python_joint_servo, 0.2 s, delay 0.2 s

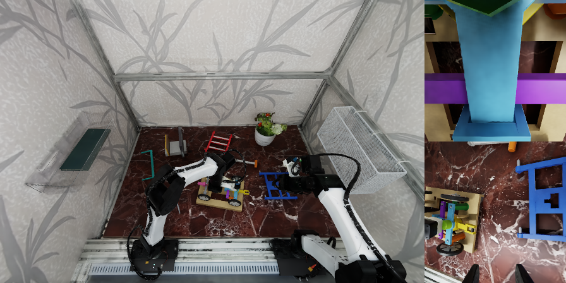R joints 0 58 50 -59 -25 11, 224 -236 169, 38 41 -83, -1 -89 -45, 33. L joints -46 115 84 -59 0 55, 263 36 48, 1 -1 -100, -98 18 -1, 30. Camera -119 46 888, 64 1 -77, 0 -100 -1
right.servo_j([-0.007, 1.013, 0.878, -1.022, -0.430, 0.196])
right.gripper.move(0.033)
left.servo_j([-0.799, 2.010, 1.473, -1.027, 0.002, 0.957])
left.gripper.move(0.030)

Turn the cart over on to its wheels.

left.servo_j([-0.798, 2.027, 1.479, -1.027, 0.001, 0.950])
left.gripper.move(0.029)
